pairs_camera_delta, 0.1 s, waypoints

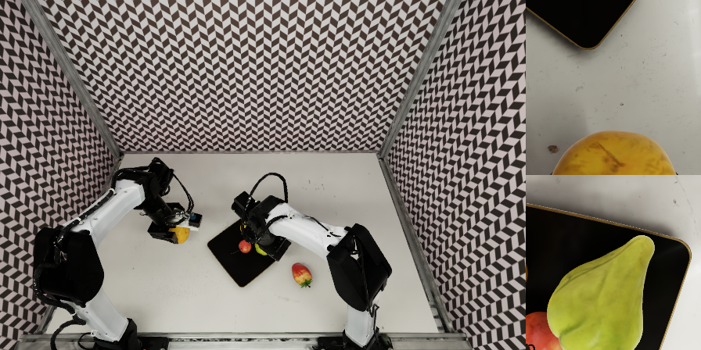R 12 215 867, 5 49 87, 80 51 -33, 91. L -261 178 860, 25 66 70, -18 75 -64, 55. Camera 886, 0 -64 -77

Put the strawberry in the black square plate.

R: position x=+36 y=+7 z=-42 rotation rx=+0.4 ry=-12.9 rz=-16.1 grip=+1 | L: position x=+0 y=-2 z=-4 rotation rx=+0.3 ry=+0.1 rz=+0.1 grip=-40
